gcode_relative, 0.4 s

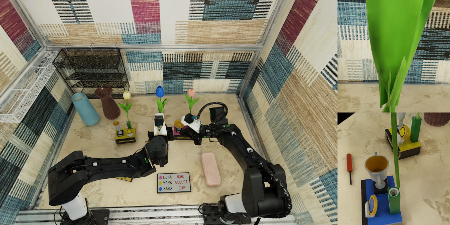R 306 -126 205, 23 87 -43, 97 -26 -1, 0. L 331 -34 278, 100 -2 0, -2 -100 3, 4. Camera -116 -60 887, 62 -1 -78, -3 -100 -1

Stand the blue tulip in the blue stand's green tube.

T1 G91 G1 X-0.2 Y-0.2 Z0.2
T2 G91 G1 X0.0 Y0.5 Z-0.1 A0.0 B0.0 C0.0 S0.0
